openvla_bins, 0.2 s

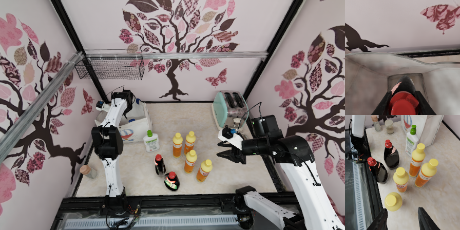R 199 144 576, -73 24 64, 31 -72 62, 44. L -385 24 844, -76 39 51, 5 -75 66, 29. Camera 856, 0 -64 -76

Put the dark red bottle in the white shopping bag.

128 128 128 128 128 128 128 128 128 128 128 127 128 127
